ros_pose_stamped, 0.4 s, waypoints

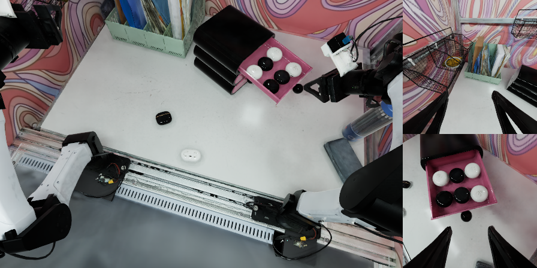R 349 -277 196, 43 51 -75, 73 -68 -5, 59. L 198 362 387, 93 23 -27, 24 -97 0, 72. Camera -96 -66 696, 38 10 -92, 28 -96 0
right_pose: {position: {x: 0.3491, y: -0.2767, z: 0.1961}, orientation: {x: -0.861, y: -0.363, z: -0.316, w: 0.162}}
right_gripper: {position: 0.0591}
left_pose: {position: {x: 0.1982, y: 0.3622, z: 0.3868}, orientation: {x: -0.792, y: -0.098, z: -0.598, w: 0.072}}
left_gripper: {position: 0.0718}

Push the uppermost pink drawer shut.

right_pose: {position: {x: 0.3513, y: -0.2614, z: 0.1427}, orientation: {x: -0.780, y: -0.466, z: -0.356, w: 0.219}}
right_gripper: {position: 0.0592}
left_pose: {position: {x: 0.1982, y: 0.3622, z: 0.3868}, orientation: {x: -0.792, y: -0.099, z: -0.598, w: 0.073}}
